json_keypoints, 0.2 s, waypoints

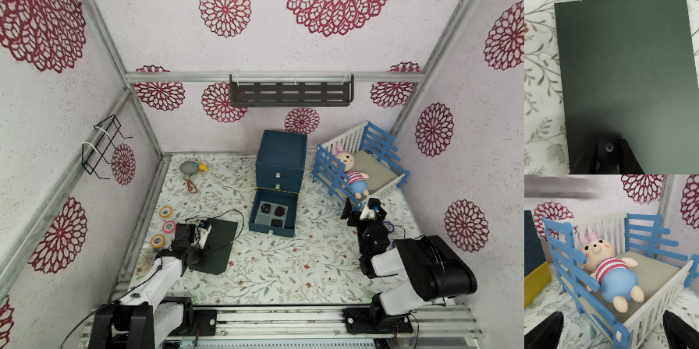R 357 -311 143, 99 -15 -4, -15 -99 -1, 94. L 224 276 18, 43 -14 -89, -30 -95 0, 20. Camera -116 62 882, 64 -1 -77, -1 -100 0
{"right": {"points": [238.9, -292.7, 147.7, 366.2, -255.1, 143.6, 348.6, -367.3, 142.5]}, "left": {"points": [172.3, 292.6, 125.3, 218.4, 257.2, 18.5, 230.5, 294.9, 18.5]}}

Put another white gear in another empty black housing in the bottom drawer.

{"right": {"points": [239.0, -292.5, 147.8, 366.2, -254.9, 143.8, 348.7, -367.1, 142.5]}, "left": {"points": [172.3, 291.4, 126.1, 219.1, 255.7, 19.6, 231.5, 294.3, 19.9]}}
